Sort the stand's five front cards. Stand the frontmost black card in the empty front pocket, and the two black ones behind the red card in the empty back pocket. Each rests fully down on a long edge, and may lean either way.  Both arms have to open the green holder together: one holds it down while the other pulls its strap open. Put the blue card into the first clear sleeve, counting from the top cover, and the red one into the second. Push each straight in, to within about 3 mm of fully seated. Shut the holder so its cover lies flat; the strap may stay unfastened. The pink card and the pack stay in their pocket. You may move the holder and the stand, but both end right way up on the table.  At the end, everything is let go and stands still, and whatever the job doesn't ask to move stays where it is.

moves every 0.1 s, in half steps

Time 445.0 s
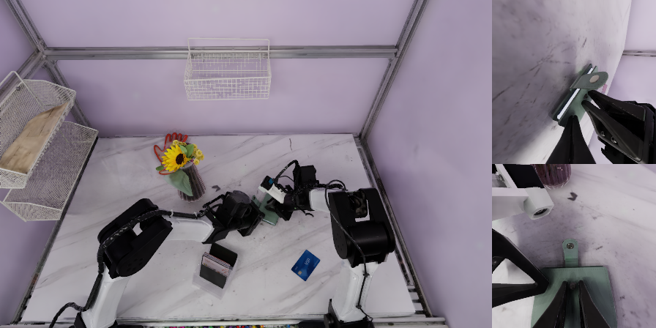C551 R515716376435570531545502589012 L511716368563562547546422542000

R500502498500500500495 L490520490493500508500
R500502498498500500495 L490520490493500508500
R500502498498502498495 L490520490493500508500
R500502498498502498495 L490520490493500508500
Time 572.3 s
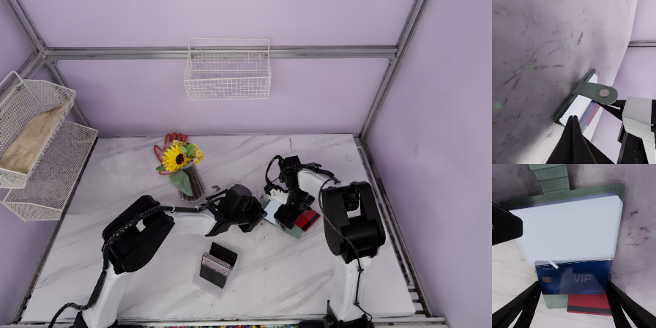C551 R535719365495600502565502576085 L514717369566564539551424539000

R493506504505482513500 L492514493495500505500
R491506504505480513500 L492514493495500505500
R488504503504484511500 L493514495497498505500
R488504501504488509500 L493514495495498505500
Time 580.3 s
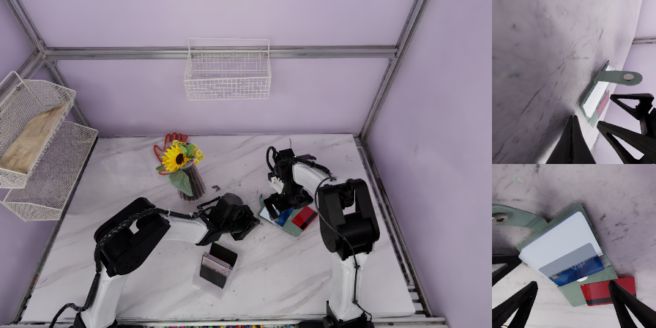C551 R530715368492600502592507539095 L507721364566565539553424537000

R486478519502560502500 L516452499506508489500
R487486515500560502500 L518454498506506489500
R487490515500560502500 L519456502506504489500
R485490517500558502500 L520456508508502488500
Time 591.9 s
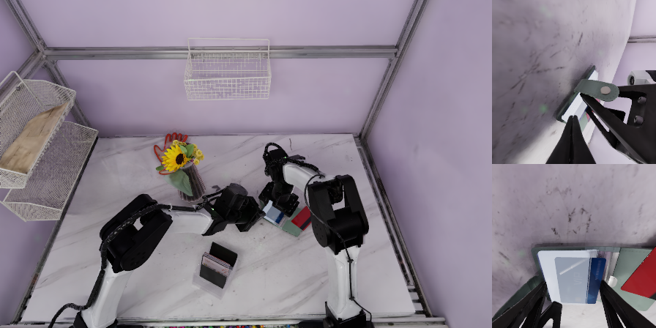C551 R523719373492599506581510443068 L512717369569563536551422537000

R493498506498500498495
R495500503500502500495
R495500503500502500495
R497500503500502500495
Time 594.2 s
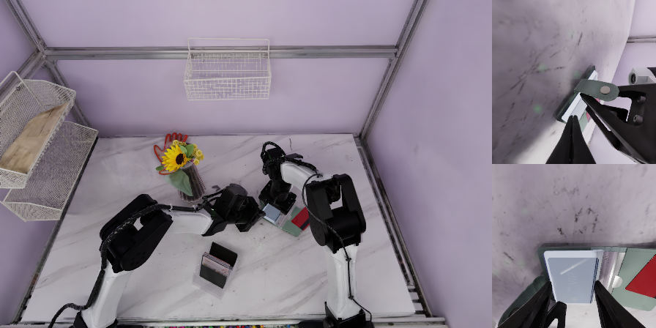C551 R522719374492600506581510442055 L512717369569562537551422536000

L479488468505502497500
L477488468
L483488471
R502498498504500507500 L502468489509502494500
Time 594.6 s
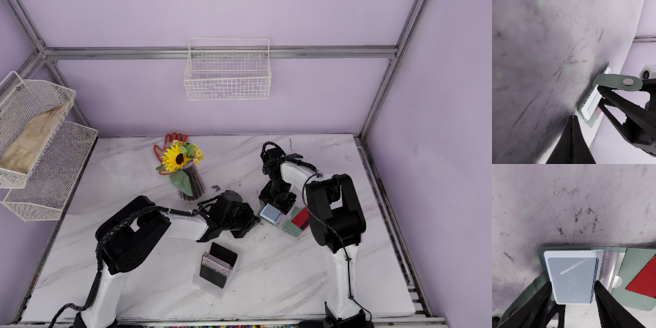C551 R522719374492600506581510442055 L508721365568564536552424538000

R500500500500500500500 L500500500500500500500
R500500500 L500500500
hold
L502496500
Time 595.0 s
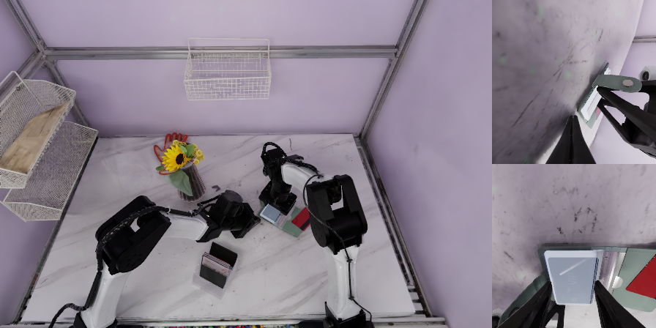C551 R522719374492599507581511443055 L508721365568564536552424538000

hold
hold
hold
R497500505
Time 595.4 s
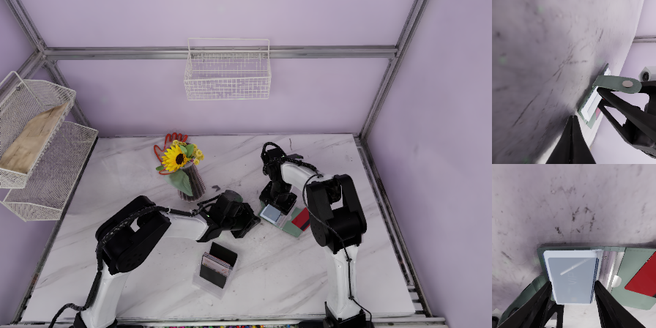C551 R522719373493600505581509442055 L508721365568564536552424538000

R497500505
R497500505
R497502505
R497500505
R497500505506500507500 L502492500
R498498502511500512500 L502488500
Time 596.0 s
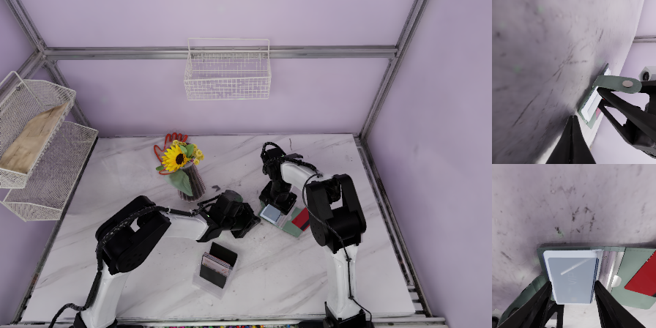C551 R522719373493600505581509442055 L508721365568564536552424538000

R498496502514500519500 L502484500
R500492500520500526500 L502482500
R500488502523500532500 L502478500
R500486500524500534500 L502474500
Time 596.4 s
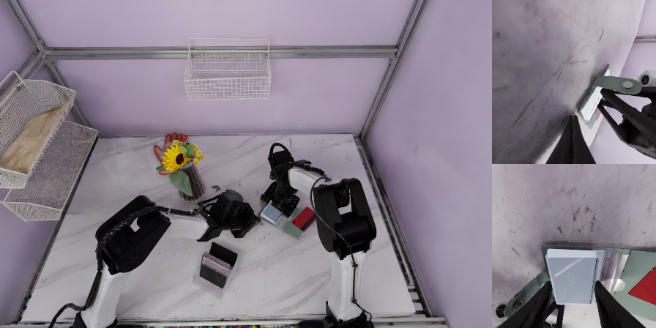C551 R522719373481597514579523443055 L508721365567565536553424538000

R500484500526498537500 L500470500
R500482500529498539500 L502468500
R500482500532498542500 L502468500
R500480500532496544500 L500466500
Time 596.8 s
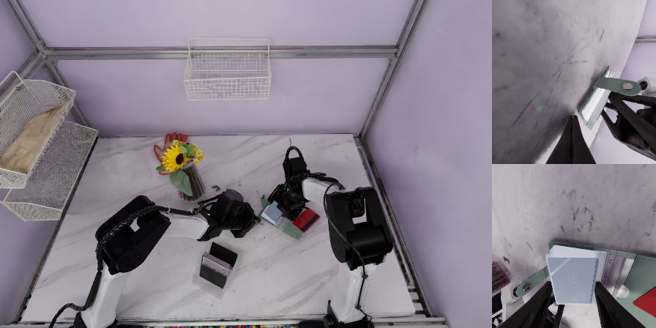C551 R523717373464590526572544447055 L508721365567566535553425539000

R500480500534496546500 L502466500
R500478500535496548500 L502464500
R500480500534498546500 L502462500
R500480500534498542500 L502460500
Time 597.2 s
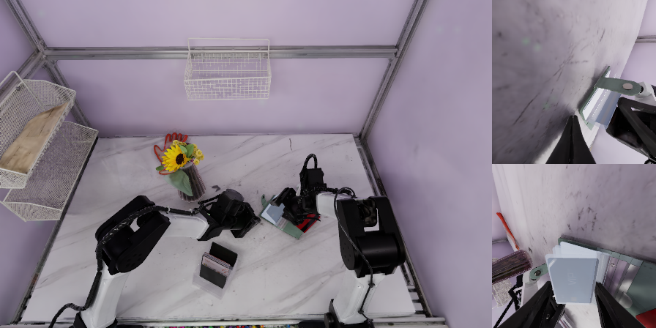C551 R523715373445574538559567455055 L508721365567566535554425539000

R500482500530498534500 L502458500503500495500
R500484498525498529500 L502456502505500495500
R500486498519498522500 L504456501505500495500
R498488498514500515500 L505454503505500495500
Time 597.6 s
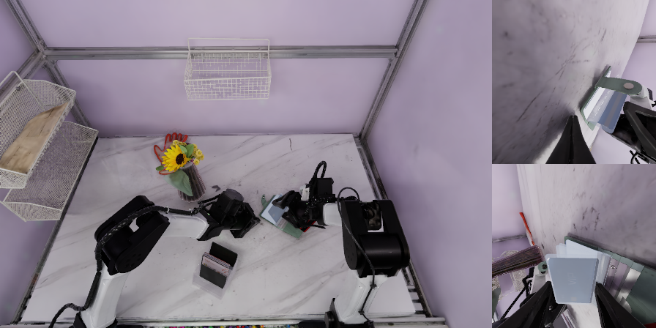C551 R524715372436562544550578462055 L507721365566567535554426540000

R498490500510500510500 L505454503505500493500
R498490500508500507500 L505454503507500492500
R498490500508500507500 L505454505507500492500
R498492500507498505500 L505454505507500492500
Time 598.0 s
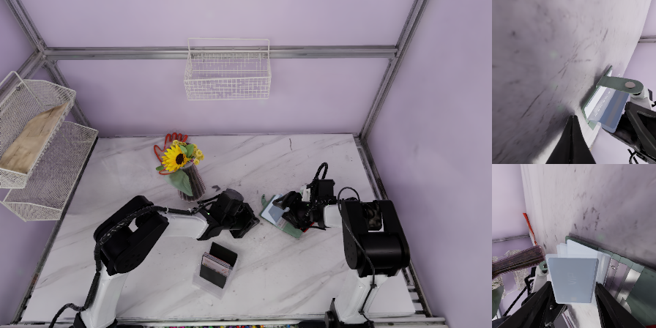C551 R524714372435560546548580463055 L507721364565568534555427541000

R498492500507498505500 L507456505507500492500
R498492500 L512456508508500490500
R498492500 L515456511510500490500
R498492500 L517458515510502488500
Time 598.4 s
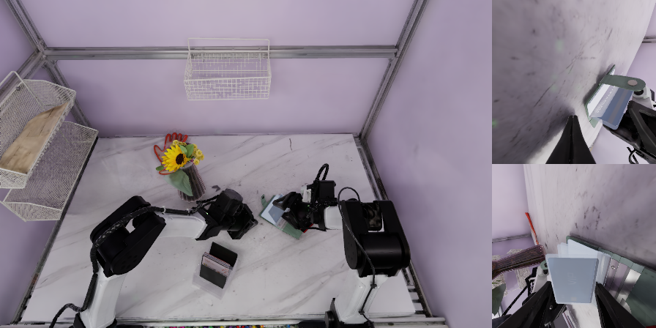C551 R524714372434559546547581464055 L505720363564570533556429542000

R498492502 L519460514510502488500
R498492502 L517464515510502490500
R498494502 L517472513508502490500
R498494502 L515478511507502492500
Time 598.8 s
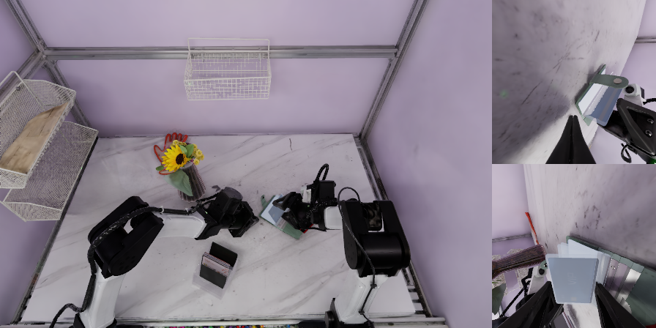C551 R524714372434559546546581464055 L506717364566567535554426540000

R498494502 L510484508505502495500
R498494502 L508488507
R498494502 L505492505
R498494502 L505494503
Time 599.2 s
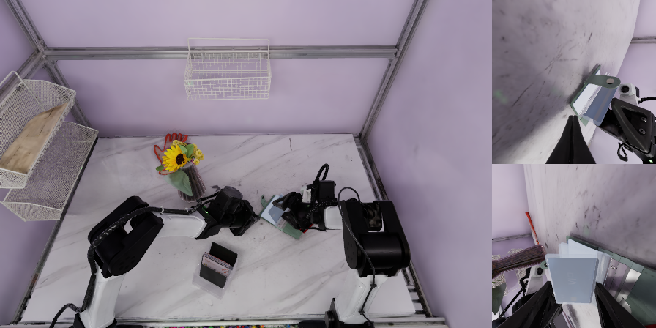C551 R524714372433559546546581464055 L507716365567565536553424539000

R498494502 L502496502
R500494502
R500494502
R500494502
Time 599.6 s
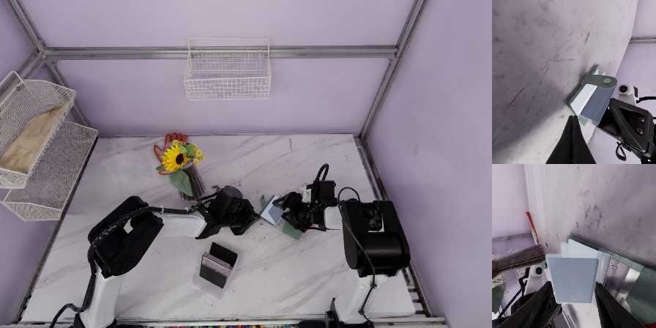C551 R523714372433558546546581465055 L508715365567565536553424538000

R500496502
R500496502
R500496502
R500496502
R500496502
hold
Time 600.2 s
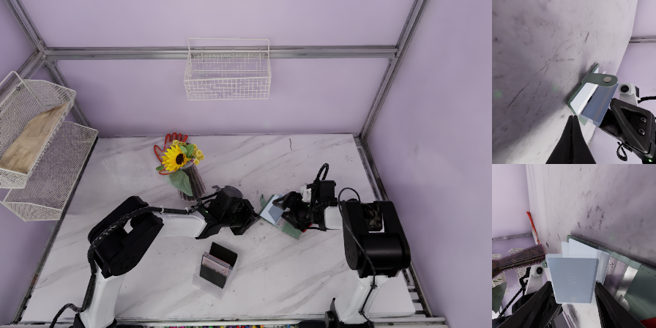C551 R523713372433558547547581465055 L508715365567565536553424538000

hold
hold
hold
R500500502500500500505 L500496500498500500490
L500492500
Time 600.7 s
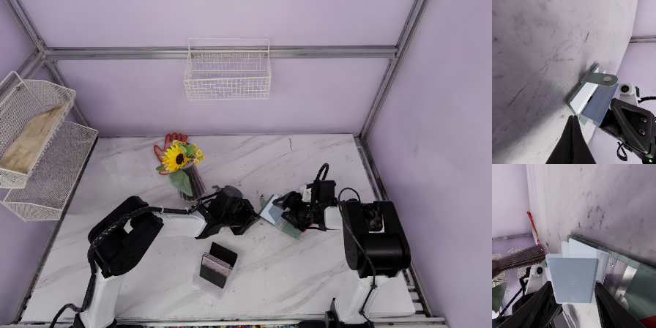C551 R523713372433558547547581465055 L508715365567565536553424538000

L505488505
L508488509
L513494514
L517502513
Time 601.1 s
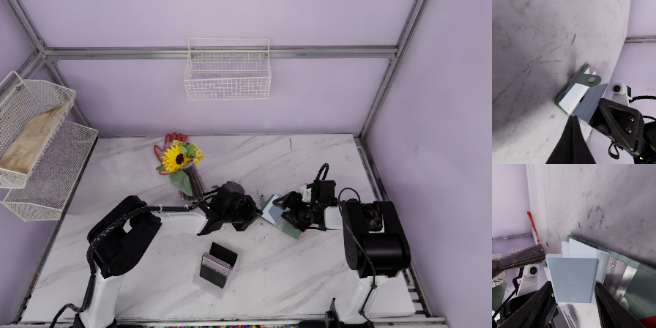C551 R523713372433558547547581465055 L510711367568563537552423537000

L518514508
L518528500495498505500
L515544493493498508500
L510558488490498508500
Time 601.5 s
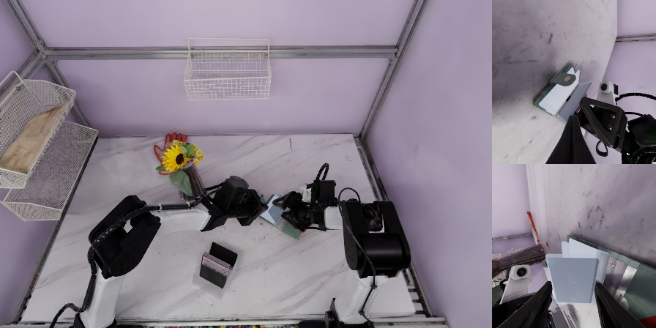C551 R523713372433558547547581465055 L514706369570560538550420534000

L502560489490498508500
L494558493490496508500
R498498502500502500514 L493552495491496508500
R497496503500500500508 L493552495491496508500
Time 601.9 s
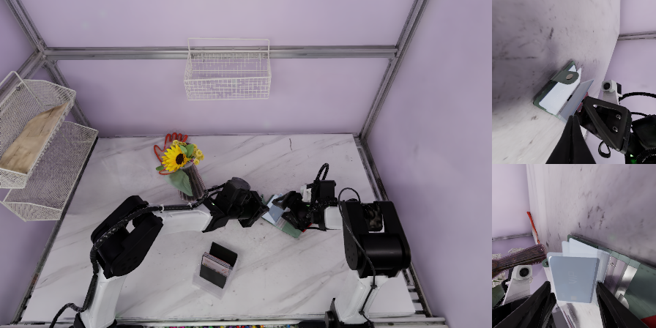C551 R523713372433558547547582466062 L515707368570561537551421534000

R497496503 L495550495491496508500
L495544497491496506500
L495528497495496503500
L498508500
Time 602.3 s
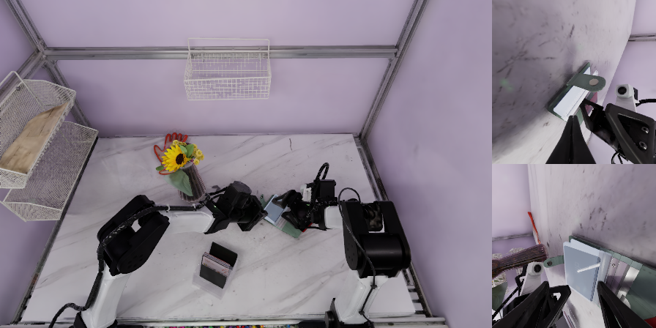C551 R523713373433558547546582466063 L514714368567565535553424538000

R509486492
R521472485
R528466480500494492500
R534468478503486485500
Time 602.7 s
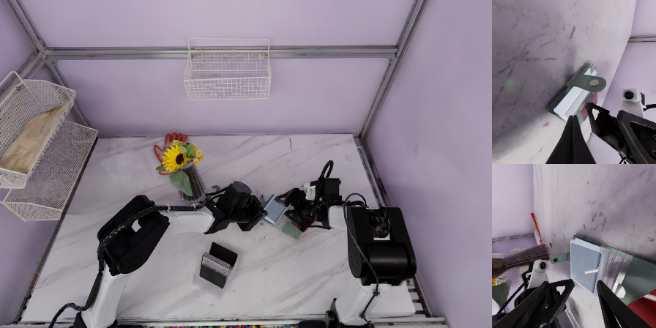C551 R526708372434558548548581468063 L514714368567565536553424539000

R530482477503472477500
R527494472502464471500
R523502466501458469500
R524506460501456467500
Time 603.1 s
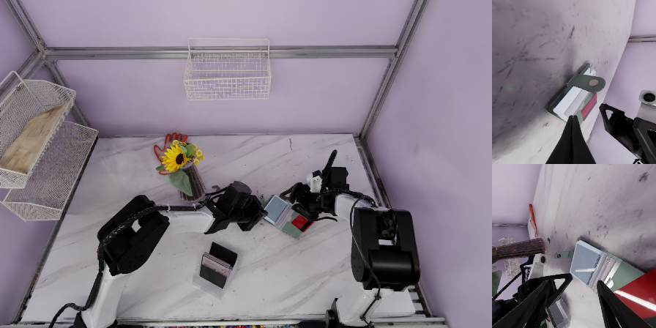C551 R531703373435564542563576481063 L514714368567565536552424539000

R528510459500456463500
R530512459500458461500
R532514460500458461500
R534518460500458461500
